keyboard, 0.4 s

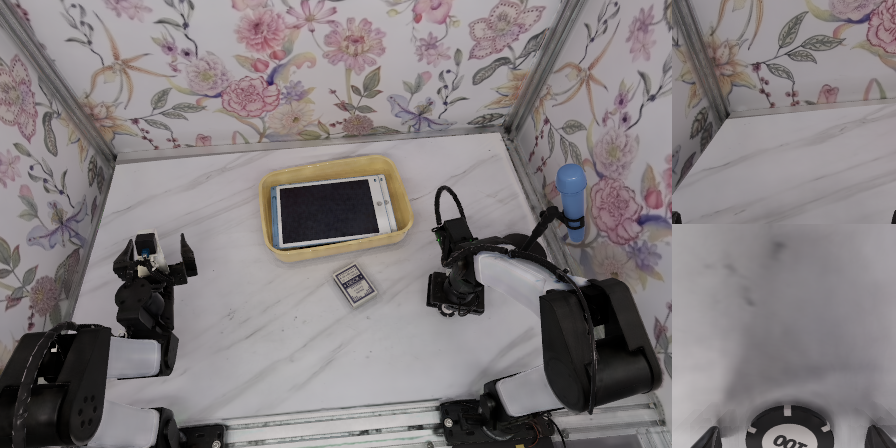R 227 831 333, 2 100 6, 98 -1 -18, 63. L -380 699 419, -26 4 97, 95 18 24, 94. Camera 847, -2 84 55, 100 2 0

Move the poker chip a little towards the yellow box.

R> f3 s3
